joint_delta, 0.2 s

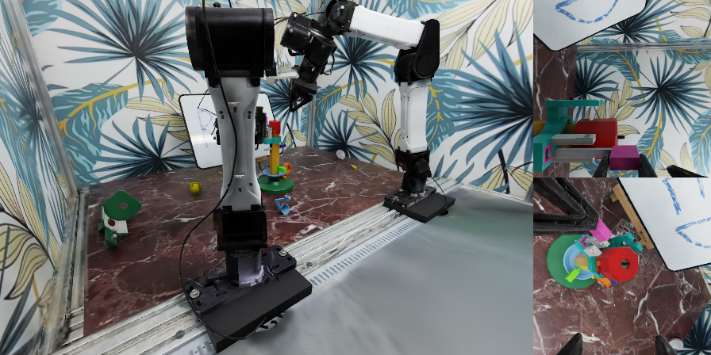R joints 59 100 112 -80 32 -6, 273 -32 297, 59 -1 -81, 68 -53 51, 50. L joints -29 79 29 51 23 -90, 322 49 244, 61 -79 1, 0 1 100, 18. Camera -301 462 349, 77 -53 -36, -57 -82 0

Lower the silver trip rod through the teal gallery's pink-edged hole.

R500500500500500500499 L501505497507502497482
